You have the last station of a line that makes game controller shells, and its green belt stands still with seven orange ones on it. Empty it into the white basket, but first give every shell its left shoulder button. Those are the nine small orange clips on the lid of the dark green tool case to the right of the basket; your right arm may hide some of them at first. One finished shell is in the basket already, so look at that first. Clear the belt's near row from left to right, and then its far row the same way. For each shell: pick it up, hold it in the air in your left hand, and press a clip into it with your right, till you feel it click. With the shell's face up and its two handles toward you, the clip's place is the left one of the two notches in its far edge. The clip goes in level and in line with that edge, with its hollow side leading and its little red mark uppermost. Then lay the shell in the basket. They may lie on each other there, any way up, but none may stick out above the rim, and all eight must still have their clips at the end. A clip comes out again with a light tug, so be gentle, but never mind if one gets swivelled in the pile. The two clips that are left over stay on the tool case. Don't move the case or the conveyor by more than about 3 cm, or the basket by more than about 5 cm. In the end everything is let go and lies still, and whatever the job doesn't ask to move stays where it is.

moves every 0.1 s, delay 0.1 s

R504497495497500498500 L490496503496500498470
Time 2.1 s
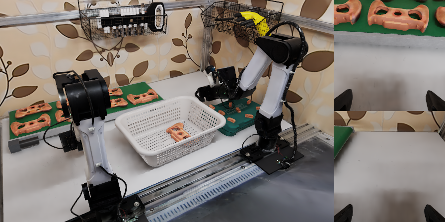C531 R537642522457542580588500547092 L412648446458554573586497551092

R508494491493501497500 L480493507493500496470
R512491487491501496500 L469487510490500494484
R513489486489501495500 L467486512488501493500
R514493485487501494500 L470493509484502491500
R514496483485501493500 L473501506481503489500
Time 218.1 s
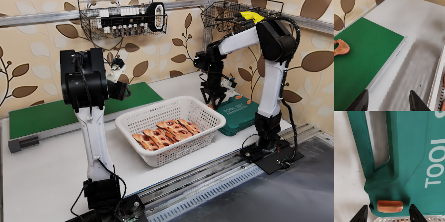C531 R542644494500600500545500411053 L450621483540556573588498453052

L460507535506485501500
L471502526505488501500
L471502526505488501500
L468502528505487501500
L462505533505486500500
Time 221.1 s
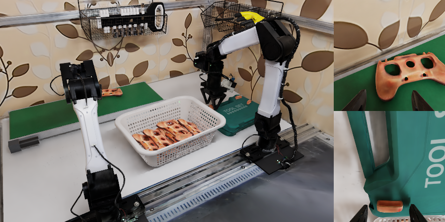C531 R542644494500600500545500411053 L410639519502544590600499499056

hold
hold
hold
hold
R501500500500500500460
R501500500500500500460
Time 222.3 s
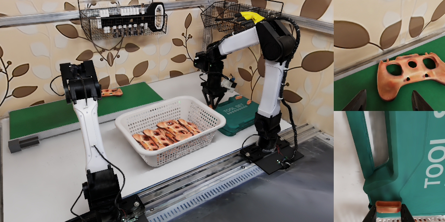C531 R542644494500600499545499411030 L409639519501543590600499500056

R503483500501486500490 L498526509
R503482501502480501490 L500529510
R505484501502475501490 L501517508
R506484502502473502490 L500504504
R506485502503471502490
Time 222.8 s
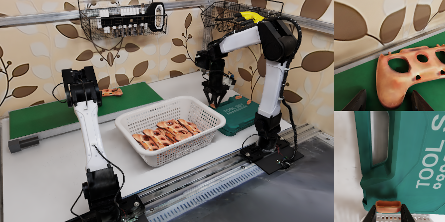C531 R544642492502600497560496420030 L408648522501544590600499500056

R506485502503470502490
R506486501503470502490
R507487501503470502490
R508489501503470502490
R509490500502469502490
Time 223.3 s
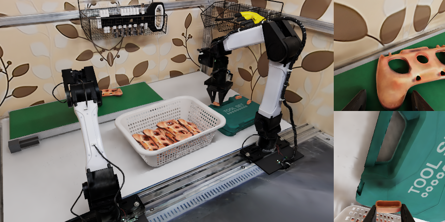C531 R547639492501600497583498444030 L408648523501544590600499500056

R509492499502469501490
R510493498501469501490
R510494497502469501490
R510494497502469501490
R509494497502469501490
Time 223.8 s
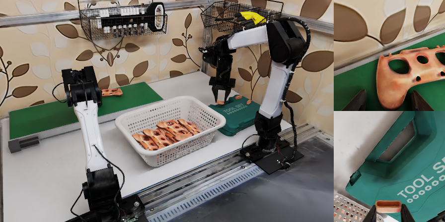C531 R550637491501600497597499475030 L408648523501543590600499500056

R509494499502469501490
R509494499502470501490
R509494499502470501490
R509494499502469501490
R509495499503469501490
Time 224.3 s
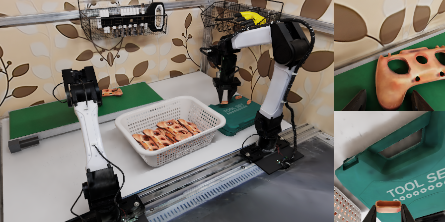C531 R554636489501600497600499509030 L409648523501543590600499500056

R510496498503469501490
R510496498502469501490
R509497499502469501490
R509498500502469501490
R509499499502469501490
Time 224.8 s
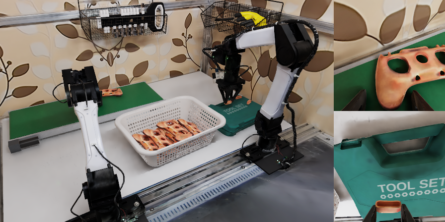C531 R558636488501600497591500542030 L409648522501544590600499500056

R509499500503470501490
R507500500503469502490
R506501500503469502490
R504503502503469502490
R503504503503469502490
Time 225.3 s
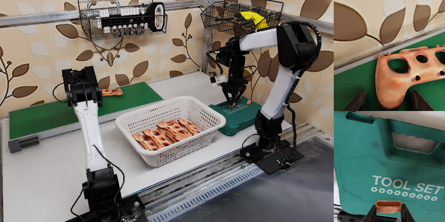C531 R562637486502600496571501570030 L409648522501544590600499500056

R501505505504470503490
R500506506504470503490
R498506506504471503490
R497505507504471503490
R496506507504478503490
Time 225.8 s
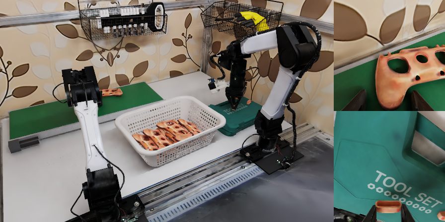C531 R565641486503600496544503590030 L409648522501544590600499500056

R496506507504485503490
R496507506504490503490
R496505506504494503490
R496502506504496502490
R496499507504497502490
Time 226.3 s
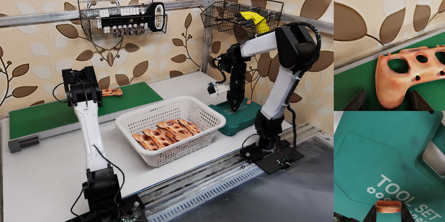C531 R565643486503600496529502596030 L409648522501544590600499500056

R496498507503498502490
R497498506503498502490
R496498505503499502490
R496498505503499502490
R497498504
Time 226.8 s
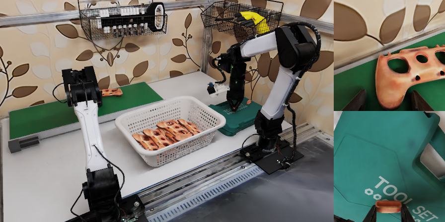C531 R564644487503600498528501596030 L409648522501544590600499500056

R498498502
R499498501
hold
hold
hold
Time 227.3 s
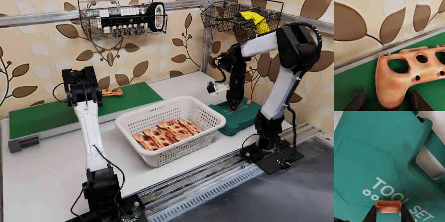C531 R564643487502600500528499596030 L409648522501544590600499500056

hold
R499500499499500501522
R499500499499500501522
R499500499499500501520
hold
hold
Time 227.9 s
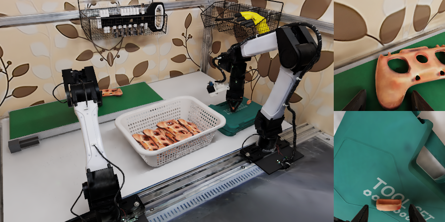C531 R564643487501600500527500596051 L409648522501544590600499500056

hold
R500493500500500502500 L500500500500500500485
R500486500501500504500 L500500500500500500485
R500484500503500511500 L500500500500500500484
R498484500505499517500 L500500500500500500492
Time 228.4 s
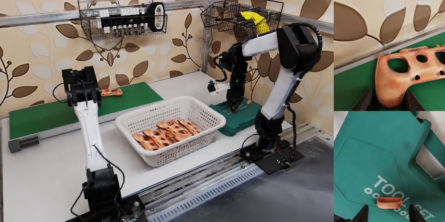C531 R564642487498600500528500596051 L408648522500544590600499500040

R498487499506499521500 L500500500500500500489
R496492496505497522500 L500501500500500500493
R495495496505496523500 L500501500500500500488
R494495498505495524500 L500501500500500500490
R494494498506495525500 L500500500500500500472
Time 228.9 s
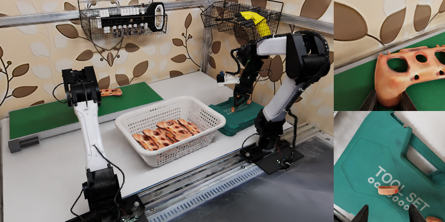C531 R566636487474596508531500595051 L408648522500543590600499500029

R494494498507495526500 L500501500500500500472
R494494498508495527500 L500501500500500500472
R494494497509494527500
R494495498509494527500
R494496497509493527500
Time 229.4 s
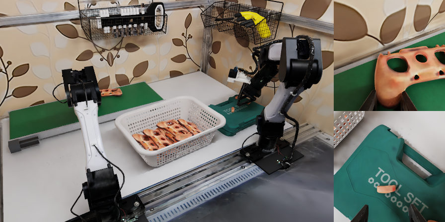C531 R569635487448584517533501595051 L408648522500543590600499500028

R492500496507494522500
R489503495505494518500
R487504495504495514500
R490504497503496512500
R493503499502498508500
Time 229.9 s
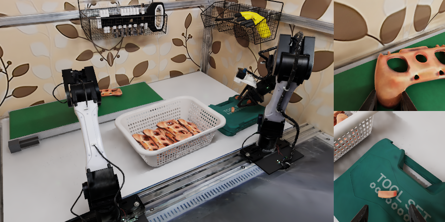C531 R568636487431569520528500596051 L408648522500543590600499500028

R495501499501499506500
R495500499500499504500
R495501498499500504500
R495502498499500503500
R497502498498500503500
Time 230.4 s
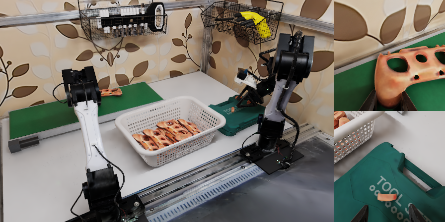C531 R567636487428566521527499596051 L408648522500543590600499500028

R498501499
hold
hold
hold
hold
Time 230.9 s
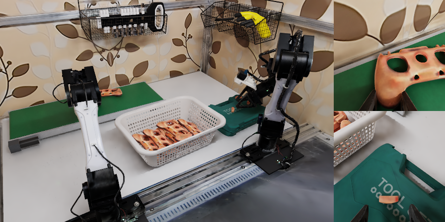C531 R567637487426564520527501596051 L408648522500543590600499500028

R498505500
R497510500500499500500
R496513501
R496513502500498500500
R497509503
R497508503
R497508502
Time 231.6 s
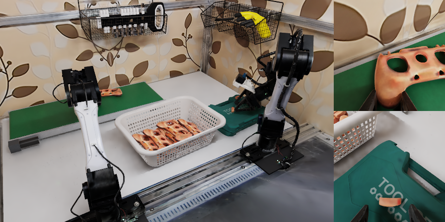C531 R566641486426564519525501597051 L408648522500543590600499500028

R496509502
R496510502
R497507502
R498504502
R499502502
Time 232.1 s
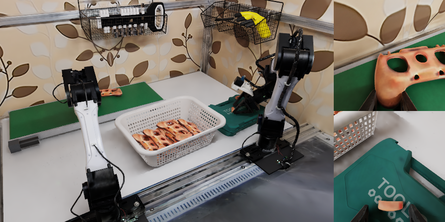C531 R565644487426564519525500597051 L408648522500543590600499500028

R499502501
R499502501
R499502500
hold
hold
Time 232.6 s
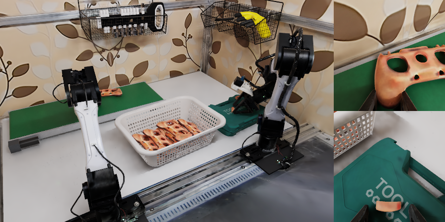C531 R565644487426564519525500597051 L408648522500543590600499500028

hold
hold
R500500500500499499460
R500500500500499499460
R500500500500499499468
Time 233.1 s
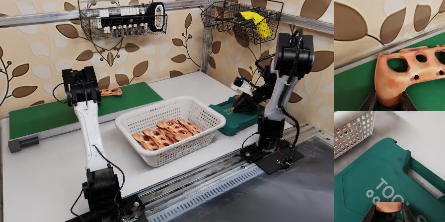C531 R564644487426564519525501597031 L408648522500543590600499500028

R501500500500500499471
R501499500500500499471
R501499500500500499471
R501489500500499500490 L500486500
R501479500501498500490 L500471500
R497465499503494502490 L504456497500503501490
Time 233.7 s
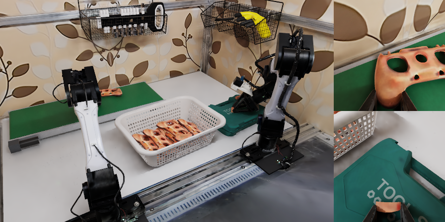C531 R564643487426564518525502597029 L408648522500543590600499500028

R493456497506491504490 L509440494500506503490
R480454489507487506490 L518432487501513506490
R468456483507485508490 L527428481503519510490
R460463479506485508490 L534437476503523511490
R459468480506488508490 L538453471501524511490
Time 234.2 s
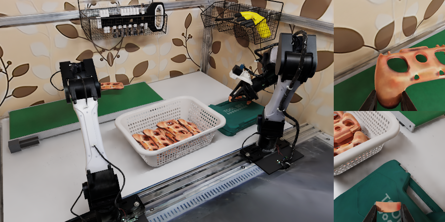C531 R558629485422561512511494599029 L413634519507546589599504491028

R469476487503493507490 L533470476499521508490
R469481491503494507490 L535476475498521508490
R467485493503494507490 L538475473498523509490
R471488495504495507490 L533474475500520508490
R471487498505496507490 L536466475501521508490
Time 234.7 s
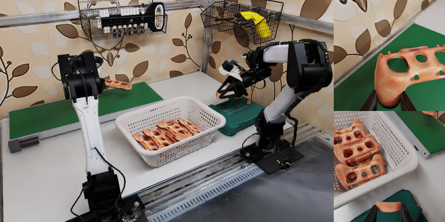C531 R544622478417555501494489599029 L423626510522550584594512468028

R469486503505496507490 L537464473501522508490
R473488504505496506490 L532470476501519507490
R470486509506496506490 L535469475501521507490
R466486513506495506490 L538467474501523508490
R470487512506495506490 L532470478501519506490
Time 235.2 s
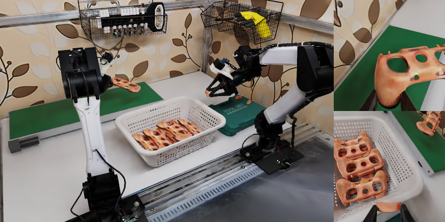C531 R533619476414550495486486598029 L433621503535554576583520448028

R469484521508495506490 L534464478502520507490
R467477529511495508490 L535461477503521507490
R468477527511494508490 L531463479503519506490
R468478530512493508490 L535465478502521506490
R469477531512492509490 L538467477501522506490
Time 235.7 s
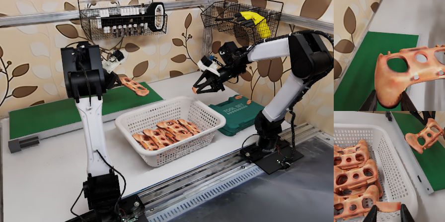C531 R521617481413547487477483596029 L444616498545559566568525431028

R472478528511492509490 L534471478501519505490
R471479529512490510490 L538475478501520505490
R469479528512488510490 L539481476499521505490
R472481526511489509490 L534479479500519504490
R471486521511489509490 L534481482500519504490
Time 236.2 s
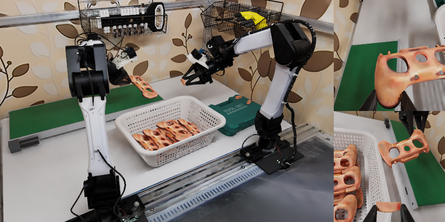C531 R510613492412543482469475592029 L456610493553564555548530418028

R474489515510490508490 L531490483498518503490
R473491513509490508490 L529495484497516503490
R477491513509492507490 L525499486496514502490
R481494508508494507490 L521501488495511501490
R484495503507495506490 L517500491496509500490
